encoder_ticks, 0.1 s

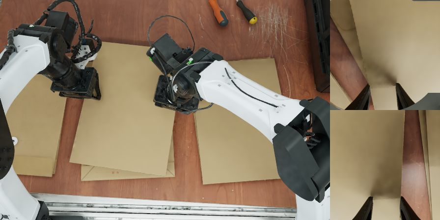R joints 44 116 90 -51 -6 55, 304 10 76, 8 23 -97, -17 -95 -24, 40. L joints -8 108 78 -61 15 1, 325 213 70, -7 -26 -96, -15 -95 27, 40. Camera -1 -1 878, 34 3 -94, 2 -100 -2
2554,3371,3070,1468,1975,2669,40,1958,3282,2930,1350,2223,2064,40

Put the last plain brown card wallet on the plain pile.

2553,3346,3065,1516,1911,2654,40,1935,3272,2933,1355,2279,2053,40
